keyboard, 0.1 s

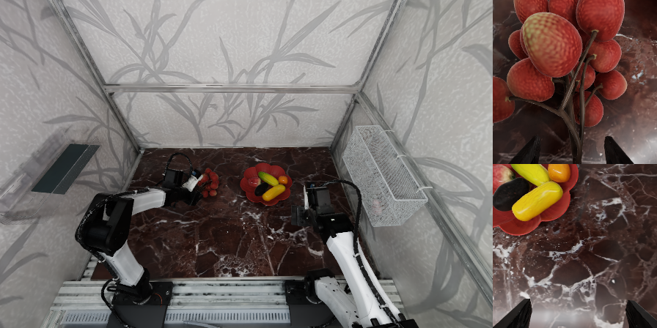R 227 718 366, 1 83 56, 100 0 -1, 84. L -232 836 525, 35 78 51, 83 -1 -56, 56. Camera 888, 0 76 65, 100 -1 0

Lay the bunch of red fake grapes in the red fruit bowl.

L> x6
